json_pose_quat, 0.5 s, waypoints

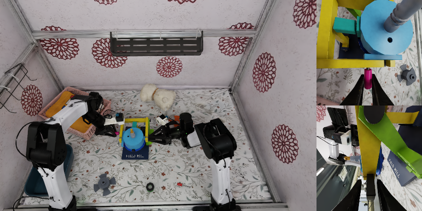R 317 -32 122, -20 98 -3, 5 -3 -100, 33. L 349 161 117, -11 -51 -85, -99 -1 13, 14. Camera -136 -55 900, 65 -1 -76, -2 -100 0
{"right": {"position": [0.317, -0.032, 0.122], "rotation": [0.693, -0.714, -0.086, 0.054], "gripper": 0.033}, "left": {"position": [0.349, 0.161, 0.117], "rotation": [0.230, 0.697, -0.664, 0.144], "gripper": 0.014}}

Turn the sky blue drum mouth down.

{"right": {"rotation": [0.693, -0.714, -0.085, 0.052]}, "left": {"position": [0.349, 0.154, 0.115], "rotation": [0.229, 0.692, -0.668, 0.148], "gripper": 0.011}}
